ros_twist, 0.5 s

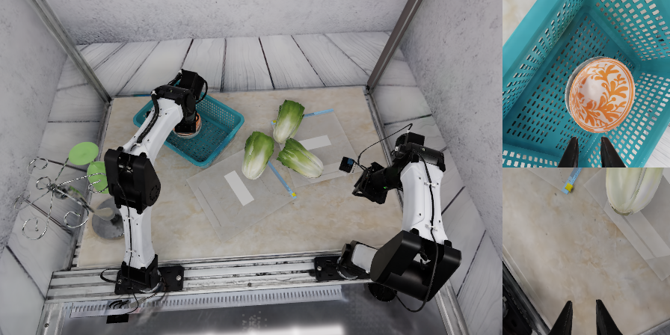R 201 -336 164, 16 29 -94, 87 -49 0, 23. L 488 197 151, 39 22 -90, 92 -1 39, 18. Camera -96 2 912, 46 -3 -89, -6 -100 0

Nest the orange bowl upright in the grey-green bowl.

right_twist: {linear: {x: 0.000, y: 0.000, z: 0.000}, angular: {x: 0.00, y: 0.00, z: 0.00}}
right_gripper: {position: 0.024}
left_twist: {linear: {x: -0.013, y: -0.006, z: 0.039}, angular: {x: 0.00, y: 0.01, z: 0.00}}
left_gripper: {position: 0.018}
